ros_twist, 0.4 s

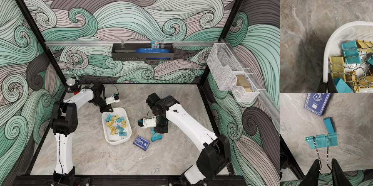R 233 -162 177, 7 0 -100, 100 -7 7, 19. L 439 142 55, 4 -48 -88, -94 -33 14, 3. Camera -134 -60 893, 66 0 -75, 0 -100 0

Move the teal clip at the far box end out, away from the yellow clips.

right_twist: {linear: {x: -0.017, y: -0.140, z: -0.015}, angular: {x: -0.06, y: 0.10, z: -0.27}}
right_gripper: {position: 0.000}
left_twist: {linear: {x: 0.000, y: 0.000, z: 0.000}, angular: {x: 0.00, y: 0.00, z: 0.00}}
left_gripper: {position: 0.000}
